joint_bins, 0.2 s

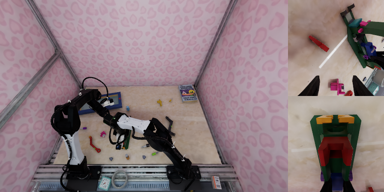R joints 61 128 106 -65 5 -113, 225 80 53, 9 0 -100, 10 100 1, 18. L joints -2 119 94 -76 29 40, 351 209 87, -21 -48 -85, -57 -65 50, 56. Camera -114 -80 884, 64 1 -77, 0 -100 -2

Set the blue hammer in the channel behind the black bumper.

128 128 128 128 128 128 0 128 128 128 128 128 128 149
